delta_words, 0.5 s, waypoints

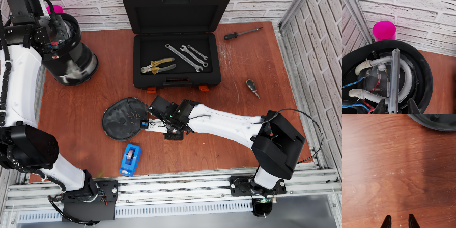R 3 794 236, -17 98 13, 2 -13 99, 18. L -376 555 507, -23 64 73, 96 0 29, 24. Camera 856, 1 94 35, 100 -1 0

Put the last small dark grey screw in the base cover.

R right 186 down 10 near 93 tipnear 4 ccw 43 tipright 12 open 1 L right 0 close 1
